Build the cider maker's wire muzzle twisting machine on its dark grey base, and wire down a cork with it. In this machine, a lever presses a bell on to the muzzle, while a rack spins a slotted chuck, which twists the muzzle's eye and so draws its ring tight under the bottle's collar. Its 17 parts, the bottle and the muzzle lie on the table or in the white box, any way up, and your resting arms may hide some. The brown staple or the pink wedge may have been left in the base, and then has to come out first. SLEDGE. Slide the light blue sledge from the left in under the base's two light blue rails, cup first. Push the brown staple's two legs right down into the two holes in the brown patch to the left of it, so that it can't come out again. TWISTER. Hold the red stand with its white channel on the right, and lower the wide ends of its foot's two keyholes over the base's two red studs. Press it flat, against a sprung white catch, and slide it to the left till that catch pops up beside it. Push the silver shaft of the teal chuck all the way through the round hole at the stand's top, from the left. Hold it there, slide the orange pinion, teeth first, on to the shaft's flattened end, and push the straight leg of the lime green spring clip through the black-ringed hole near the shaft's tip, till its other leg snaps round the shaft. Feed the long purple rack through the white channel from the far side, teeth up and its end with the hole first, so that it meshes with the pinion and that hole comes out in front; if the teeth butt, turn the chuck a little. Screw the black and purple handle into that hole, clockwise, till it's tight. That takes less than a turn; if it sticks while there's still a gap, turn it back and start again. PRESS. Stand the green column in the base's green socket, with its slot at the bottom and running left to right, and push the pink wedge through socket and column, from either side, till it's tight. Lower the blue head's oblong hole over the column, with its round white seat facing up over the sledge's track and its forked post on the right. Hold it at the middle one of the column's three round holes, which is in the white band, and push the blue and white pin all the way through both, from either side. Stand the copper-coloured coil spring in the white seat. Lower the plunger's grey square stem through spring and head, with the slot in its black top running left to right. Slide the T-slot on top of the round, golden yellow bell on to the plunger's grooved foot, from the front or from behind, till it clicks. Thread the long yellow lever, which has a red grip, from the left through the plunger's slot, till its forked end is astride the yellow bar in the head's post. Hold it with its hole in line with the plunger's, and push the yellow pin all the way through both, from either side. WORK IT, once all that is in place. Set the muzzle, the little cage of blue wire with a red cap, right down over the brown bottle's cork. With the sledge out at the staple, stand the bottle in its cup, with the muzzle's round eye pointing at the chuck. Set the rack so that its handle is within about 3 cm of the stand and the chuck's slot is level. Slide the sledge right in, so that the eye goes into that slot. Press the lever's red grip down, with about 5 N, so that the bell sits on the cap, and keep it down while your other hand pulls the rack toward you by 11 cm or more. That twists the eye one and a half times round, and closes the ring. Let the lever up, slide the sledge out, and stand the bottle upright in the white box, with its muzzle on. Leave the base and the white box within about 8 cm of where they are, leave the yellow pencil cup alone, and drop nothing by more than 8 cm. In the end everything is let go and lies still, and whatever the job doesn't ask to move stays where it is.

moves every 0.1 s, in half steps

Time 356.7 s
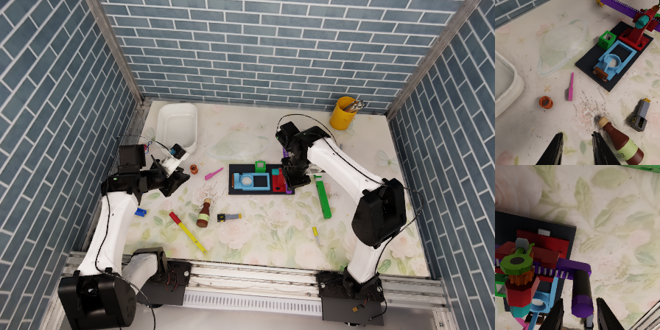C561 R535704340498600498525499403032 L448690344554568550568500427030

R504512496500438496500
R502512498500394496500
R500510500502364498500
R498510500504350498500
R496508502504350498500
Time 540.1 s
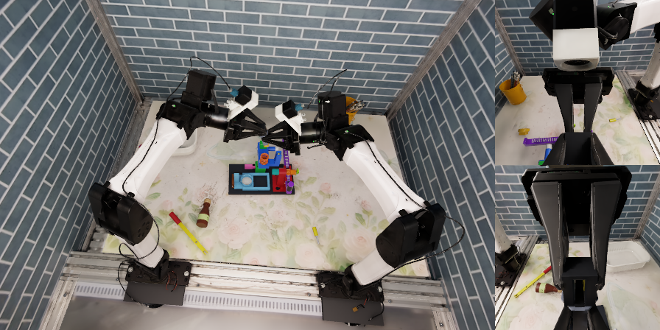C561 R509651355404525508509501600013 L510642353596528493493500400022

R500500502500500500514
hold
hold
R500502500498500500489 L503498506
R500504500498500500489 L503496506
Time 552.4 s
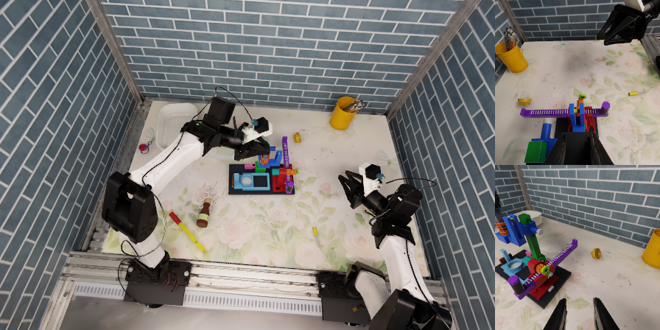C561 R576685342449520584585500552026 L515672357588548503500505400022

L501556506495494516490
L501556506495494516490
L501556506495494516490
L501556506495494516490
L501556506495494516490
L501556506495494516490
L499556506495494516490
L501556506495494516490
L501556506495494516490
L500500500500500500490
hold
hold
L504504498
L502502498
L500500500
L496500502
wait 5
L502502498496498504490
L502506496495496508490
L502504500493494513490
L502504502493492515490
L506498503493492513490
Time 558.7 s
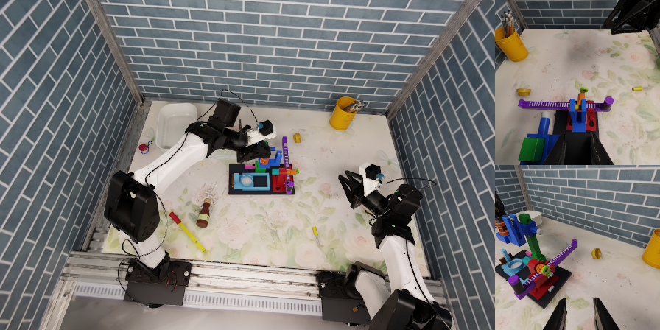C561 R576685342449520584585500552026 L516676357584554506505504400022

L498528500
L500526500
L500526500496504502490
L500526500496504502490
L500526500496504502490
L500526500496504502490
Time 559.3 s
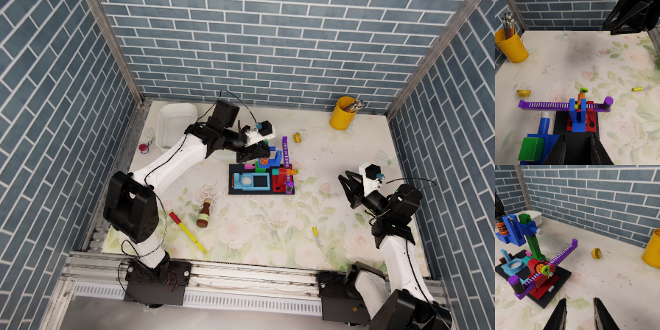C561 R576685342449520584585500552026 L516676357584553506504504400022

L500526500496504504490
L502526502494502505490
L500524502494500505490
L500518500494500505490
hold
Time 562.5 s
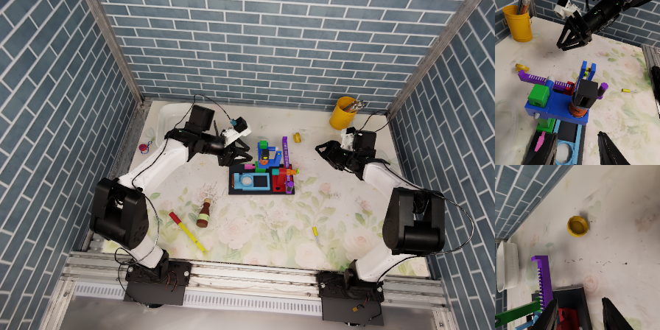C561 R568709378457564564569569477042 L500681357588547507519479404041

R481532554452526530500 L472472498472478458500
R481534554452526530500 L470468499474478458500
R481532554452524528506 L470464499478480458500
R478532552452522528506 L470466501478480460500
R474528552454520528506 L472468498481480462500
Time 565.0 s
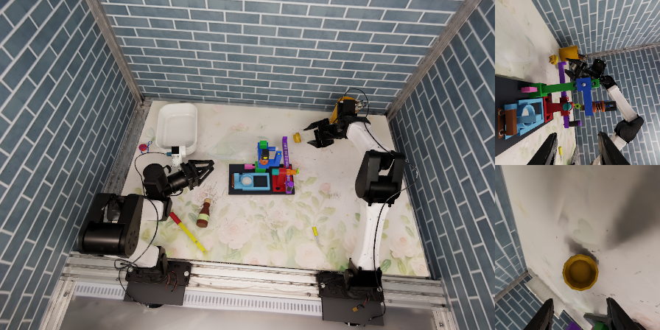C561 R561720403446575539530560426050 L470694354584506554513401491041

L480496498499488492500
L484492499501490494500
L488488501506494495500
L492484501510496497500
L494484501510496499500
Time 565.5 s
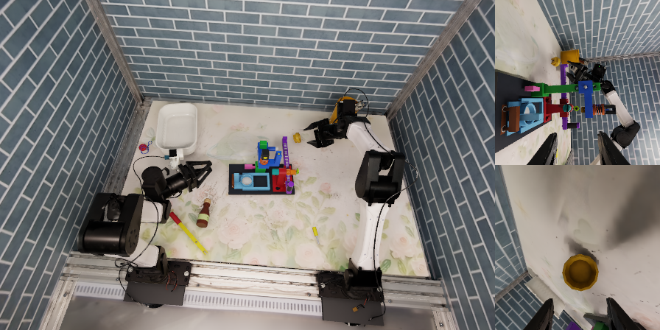C561 R561720403446575539530560426050 L469695354583506556510401496041

L494486501510498499500
L494486501510498499500
L496486498510498499500
L498492498506498501500
hold
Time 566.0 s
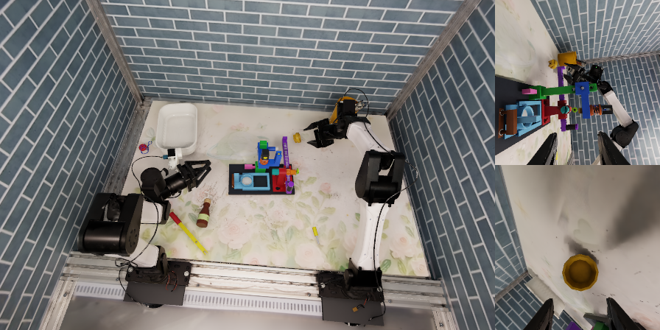C561 R561720403446575539530560426050 L468694354582504557510401492041

hold
hold
R495510506
R489518513
R483524517
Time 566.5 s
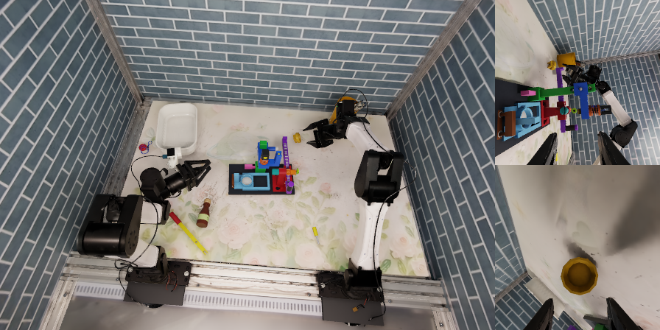C561 R560722403446575538530560425050 L468693354582503558510401490041

R479526518 L500504500
R485514515 L502504500
R489508515506502497500
R491504517508502497500
R492508519506502497500
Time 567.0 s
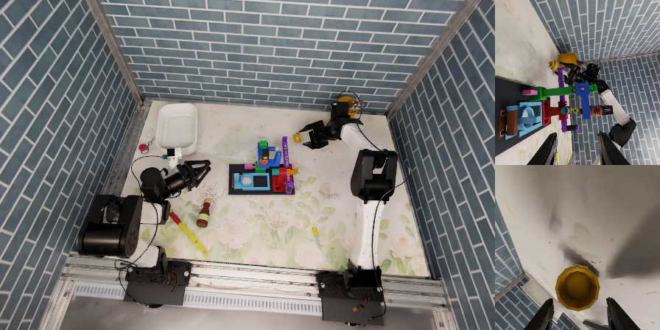C561 R557725405445575538530559425050 L468694354581504558511401492041

R495508514
R495512512
R495510512
R493510513
R493506515
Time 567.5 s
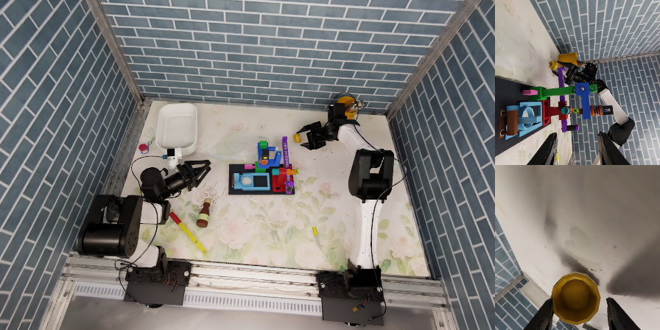C561 R555728405445575537530559425050 L468694354581504558511401492041

R495504512
R499502510
R503502508504502498493
R503500508504502498493
R503502508
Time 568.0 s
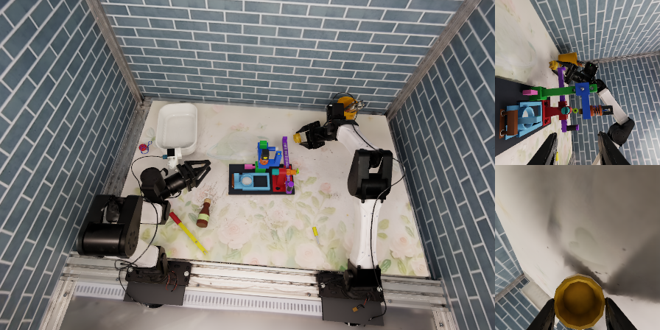C561 R555728406445574538530560426046 L468694354581504558511401492041

R503502506
R502502504
hold
R500502502500500498488
R500502500500500500488
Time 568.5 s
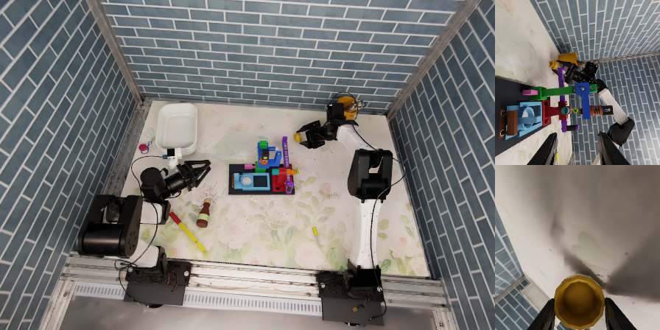C561 R555728407446575539530560426046 L468694354581504558511401492041

R500502498500500500489
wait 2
R498502496
R498502496
R498502496
R500502496
R500502496
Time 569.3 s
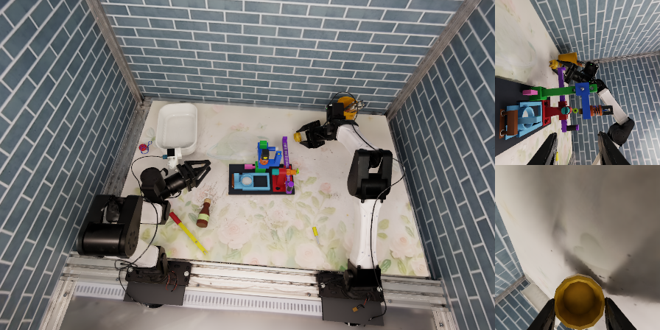C561 R555728408446574540530561427046 L468694354581504558511401492041

R500502496
R500504496
R500502496
R500502496
R500502496
R500502496
R500502496
R500502496
R500502496
R500502496
R499484494
R501464494
R502448496
R500430500
R501432506
R501434516510500499490
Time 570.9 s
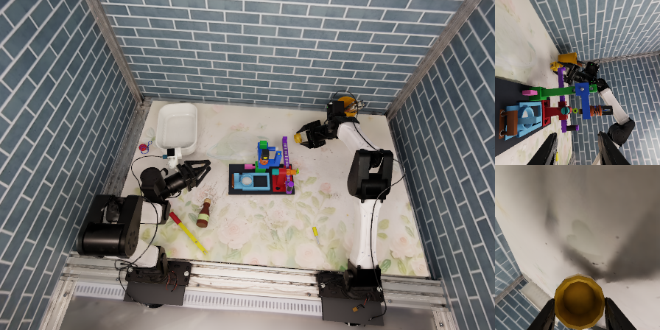C561 R555726405446577535530556423046 L468694354581504558511401492041

R502444518514500499490
R502446518514500499490
R502446522516500501490
R502446522516500501490
R500446522516500501490
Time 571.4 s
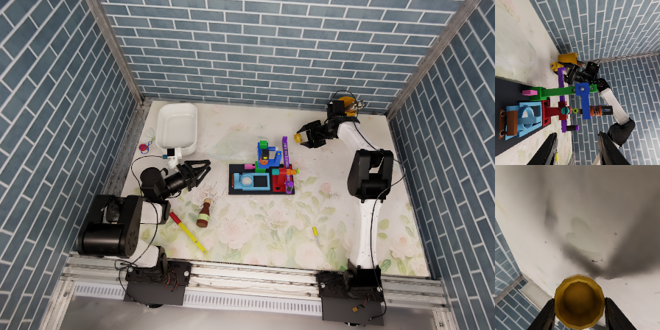C561 R555725405446577535530556423046 L468694354581504558511401492041

R500448520516500501490
R501458516512500499490
R501478512508500499490
R501498506
R500514500
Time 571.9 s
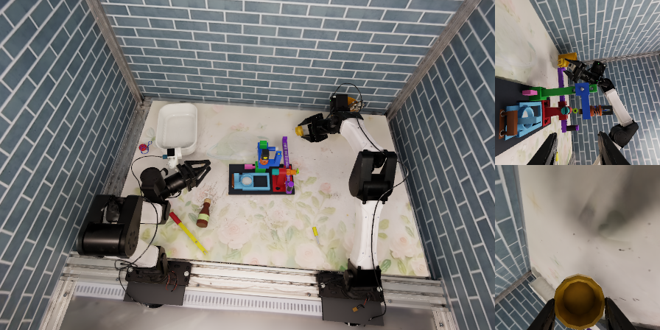C561 R555718408446574540530562427046 L468694354581504558511401492041

R502516498
R502516498
R500514498
R500514498
R500514498
R500514498
R500514496
R500514496
R496484498514502501490 L510504499492498503500
R492456499532504501490 L520506500482494506500
R487424485540506503490 L530498497479494508500
R481372490554508503490 L534498495477492510500
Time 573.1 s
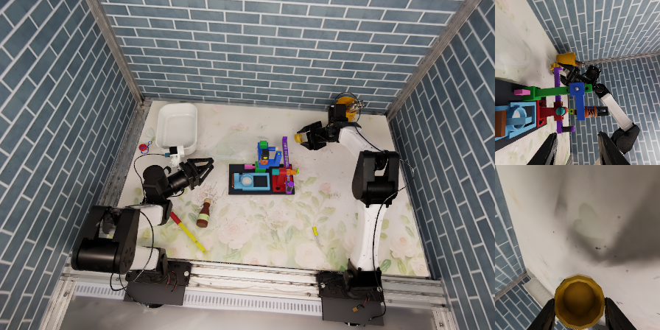C561 R554721402447573544529564429046 L472689354581505559512401493041

R480340496563508505490 L532504495475492512500
R481342492563510505490 L532510495473490512500
R488380497549508504490 L520522498475492512500
R489400489545510504490 L520518498477490512500
R488406479543510504490 L524514496477490514500
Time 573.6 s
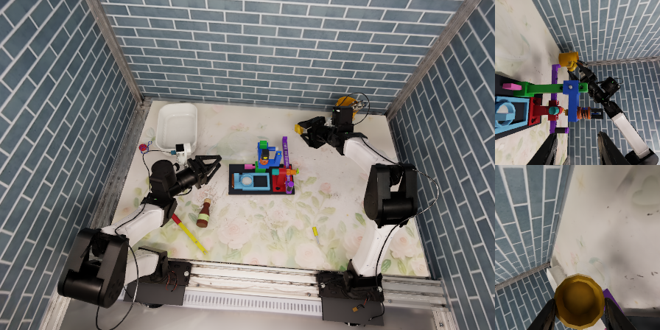C561 R550703398448557564527581449046 L478685353579513560516401501041

R490418475537508505490 L526508494481494512500
R485398471543508504490 L528496496483492514505
R485386471551510506490 L528498496479490514505
R487400467545510504490 L528502494479492514500
R485398463547510506490 L529496491479492514500
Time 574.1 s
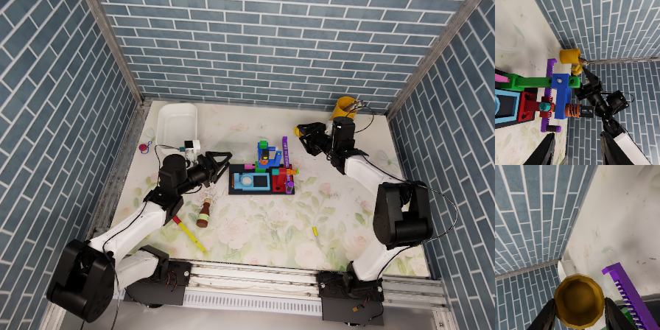C561 R546693389450544574525590464046 L486678351577519561520402505045

R485396461549510506490 L530498493477490514500
R488404457545510506490 L533496491477490514500
R483392443551512506490 L541484488477490516500
R480382429559514507490 L547478488475488518500
R477378416565514506490 L559470485474488520506
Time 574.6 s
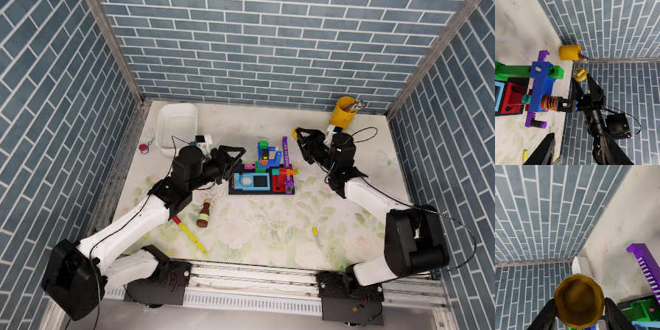C561 R541683376452525584524596485046 L497668348575526560524404511047

R478372414569516508490 L563474484472488523506
R486376429565516508490 L557488485470488525505
R490388437561516507490 L549496488470488525500
R498402450553514505490 L535508491474488524500
R500414450549512506490 L535504489476490522500
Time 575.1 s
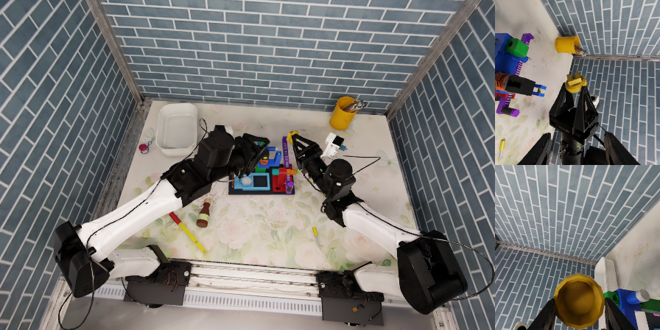C561 R534670364454500589522597511046 L511655346573535559529406520052

R500418450547512506490 L539500487478492522500
R500426452543510506490 L537500489482494520500
R500428456541508506490 L533502489483494517500
R503432460537508505490 L523512492483494517500
R503438462533508505490 L521514492485494517500
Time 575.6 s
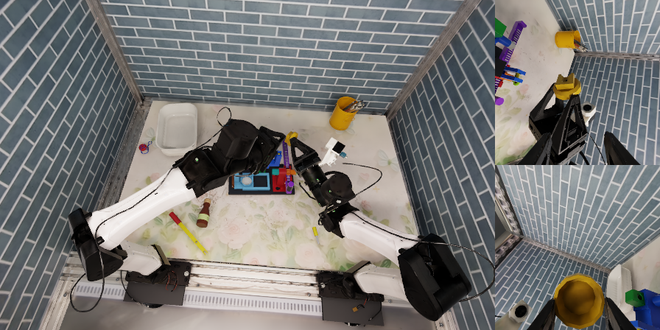C561 R531661356457481588522593531046 L520647343570542558532409527052

R505444465529506506490 L518518494487496515500
R508454471524506504490 L514520495489496515505
R508462477520506504490 L510522495489498515505
R504466478518504504490 L510522497491498513500
R504468478516502505490 L510522495491498513500
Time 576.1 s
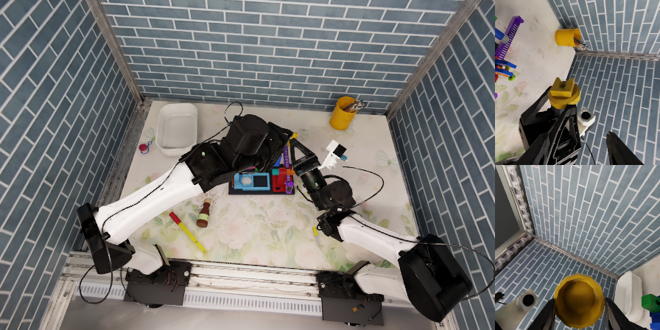C561 R530656353458472586522589540046 L524644343569544557533410529057

R504474480514502503490 L510522495491498513500
R502478482514502503490 L512520495491498513500
R502480482512502503490 L510522497493498511500
R505482486510502501490 L504528498493498511500
R505488492506502501490 L500534498493498513500
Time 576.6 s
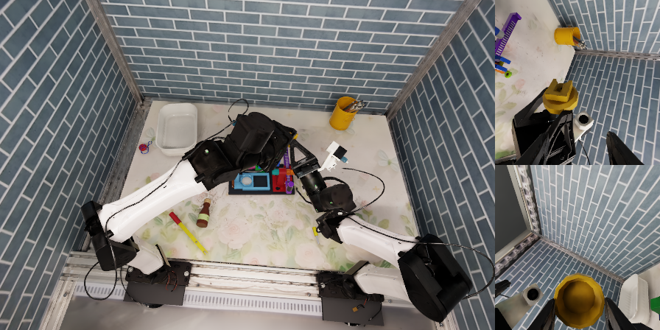C561 R529654351458468585521587544046 L526642342569545557533411530057

R507490493 L500532500493500513500
R507490493 L502532500495500510500
R505490492 L502530500495500510500
R505490494 L500528498495500508500
R505490494 L500520498497500508500
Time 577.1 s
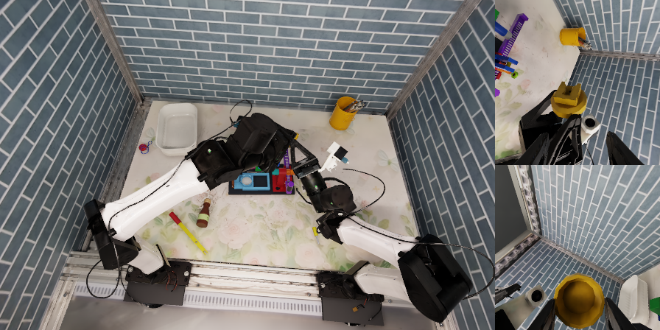C561 R530654350459467585521587544046 L526645342567549556537413532057

R504490496 L500512498
R502494496 L500506500
hold
L500496500
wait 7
L509500513502498496500
L518504525502496496500
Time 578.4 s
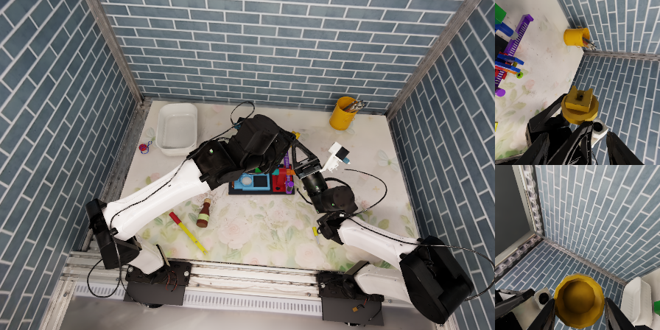C561 R530653350459465585521587546046 L526647342566550556538414533057

L518504525502496496500
L520510526500496496500
L518506525499496494500
L516500521501496494500
L516498519501496494500
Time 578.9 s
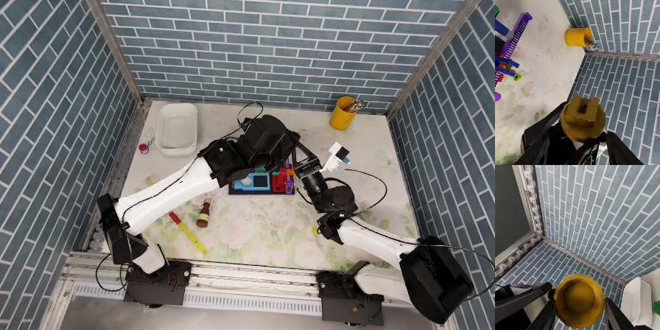C561 R530653350459465585521587546046 L529650345565551556539414533057

L514498519501496494500
L514498521501498494500
L512498517501498494500
L512498517499498494500
L512500519499498494500
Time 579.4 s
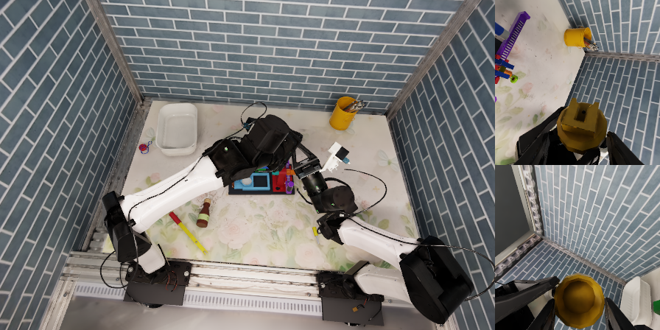C561 R530653350459466585521587545046 L532651346565551556539414533057

L512500519
L508500517
L505496514
L503492512499498494500
L501492512499498494500
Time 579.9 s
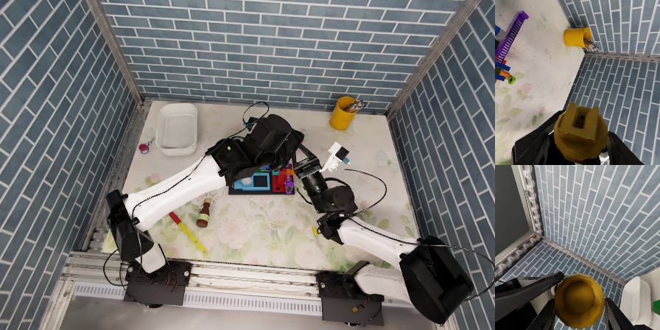C561 R530653350459466585521587545046 L533651347565551556538414533057

L501496510
L503498506
L504502500
L504504498
hold
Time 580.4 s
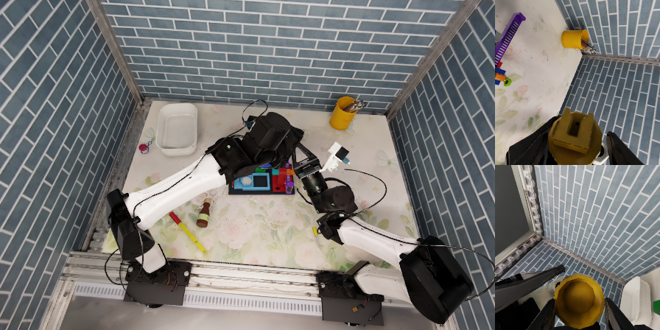C561 R530653350459466585521587545046 L533651349565550557536413534057

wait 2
L500504498
L500506498498502502500
L500508498
L498506498
L498506500500500502488
L498506500500500502488
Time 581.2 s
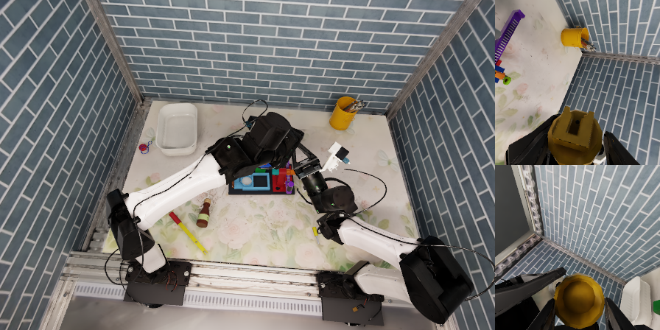C561 R530653350460465585521587545046 L533651348566550556536413534049

L496506500500500502493
L498504500
L498504500
L498504500
L498504500500500502489
L498504500500500502489
L498504500500500502490
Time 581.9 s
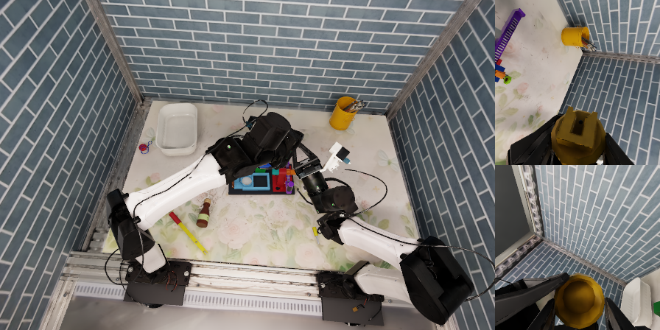C561 R530653350460466585521587545046 L533651348566550556536413534046

L498504500500500502490
L498504500500500502490
L498504500
L498504500
L498504500
L498504500
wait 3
R500500500
R500502500
R500502500500500500514
hold
R502500500500500500496
